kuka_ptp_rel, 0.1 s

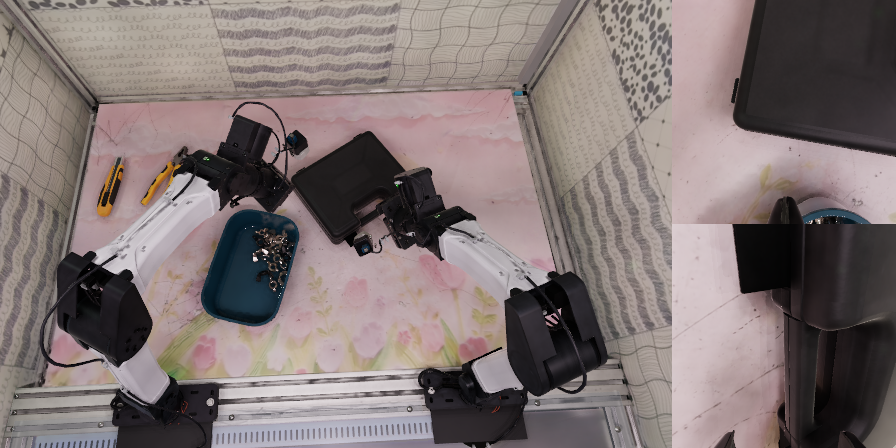R joints 20 90 53 -20 -5 -100, 352 -161 72, 46 26 -85, 73 44 53, 53. L joints -29 108 91 -44 9 19, 399 58 144, 33 -38 -87, -76 -65 -1, 0. Camera -8 -29 924, 38 -2 -92, -5 -100 0

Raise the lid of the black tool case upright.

R: PTP_REL {A1 -1.28, A2 -1.07, A3 -3.30, A4 4.74, A5 -1.26, A6 -0.51}
R: GRIP(65.3)
